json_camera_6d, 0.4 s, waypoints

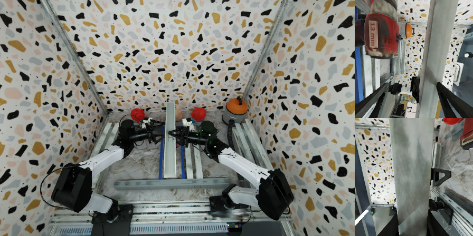R -30 84 700, -97 -11 20, 8 66 75, 35. L -77 65 764, 94 -20 27, 4 -74 -67, 93. Camera 891, -1 -67 -74
{"right": {"position": [-0.030, 0.084, 0.700], "rotation": [0.217, -0.743, 0.633, 0.080, 0.660, 0.747], "gripper": 0.035}, "left": {"position": [-0.077, 0.065, 0.764], "rotation": [-0.329, -0.646, 0.689, 0.038, -0.738, -0.674], "gripper": 0.093}}

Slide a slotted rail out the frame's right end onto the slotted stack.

{"right": {"position": [-0.033, 0.085, 0.704], "rotation": [0.219, -0.741, 0.635, 0.081, 0.662, 0.745], "gripper": 0.000}, "left": {"position": [-0.072, 0.059, 0.741], "rotation": [-0.288, -0.705, 0.647, 0.006, -0.678, -0.735], "gripper": 0.094}}
